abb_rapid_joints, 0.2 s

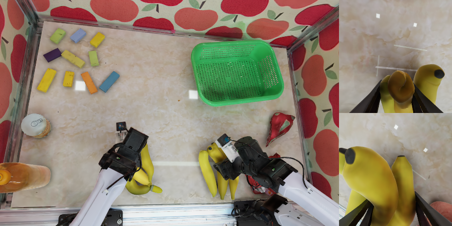R joints 32 70 31 -36 -5 0, 183 -167 36, 19 22 -96, 54 -84 -8, 69. L joints -29 77 38 -39 -2 -35, 214 190 41, 20 -7 -98, 10 -99 10, 51. Camera 149 194 849, 26 -19 -95, -5 -98 19
T_ROB_R: MoveAbsJ [32.3,69.6,31.5,-35.5,-4.7,0.2], vmax, fine, tool0;
T_ROB_R: g_MoveTo 69.5;
T_ROB_L: MoveAbsJ [-28.9,76.7,38.4,-39.2,-2.3,-35.2], vmax, fine, tool0;
T_ROB_L: g_MoveTo 50.8;

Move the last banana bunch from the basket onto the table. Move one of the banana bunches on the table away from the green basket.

T_ROB_R: MoveAbsJ [32.6,70.9,31.4,-33.4,-3.7,1.2], vmax, fine, tool0;
T_ROB_R: g_MoveTo 28.8;
T_ROB_L: g_MoveTo 9.2;
